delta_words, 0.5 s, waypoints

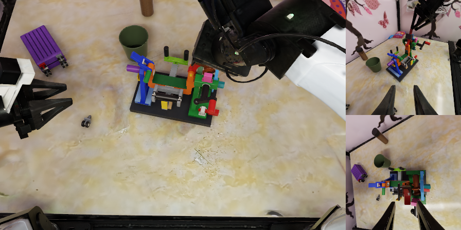R 70 460 337, -20 83 51, 92 34 -20, 39. L -216 479 254, 85 30 44, 46 0 -89, 32. Camera 712, -1 91 41, 100 1 0

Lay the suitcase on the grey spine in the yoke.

R right 8 down 7 near 47 tipnear 3 ccw 8 tipright 2 open 1 L left 22 down 38 away 35 tipnear 18 ccw 11 tipleft 6 open 9
